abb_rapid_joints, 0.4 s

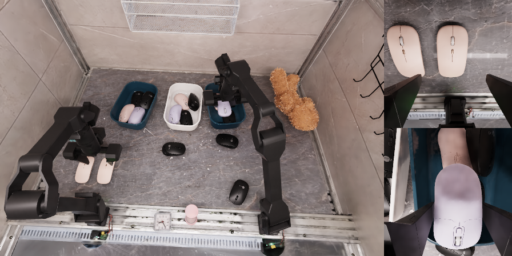R joints 20 132 125 -74 2 11, 458 -147 100, 17 2 -99, 14 -99 0, 54. L joints 4 78 55 -77 0 4, 172 319 88, -18 -1 -98, 0 -100 1, 85. Camera -111 -24 821, 52 1 -85, 4 -100 2
T_ROB_R: MoveAbsJ [19.9,131.5,125.5,-74.2,2.1,11.2], vmax, fine, tool0;
T_ROB_R: g_MoveTo 53.8;
T_ROB_L: MoveAbsJ [4.4,78.2,55.4,-77.1,-0.5,4.3], vmax, fine, tool0;
T_ROB_L: g_MoveTo 85.5;

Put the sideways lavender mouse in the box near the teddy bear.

T_ROB_R: MoveAbsJ [19.9,131.1,122.7,-71.9,2.0,11.5], vmax, fine, tool0;
T_ROB_R: g_MoveTo 40.2;
T_ROB_L: g_MoveTo 85.7;
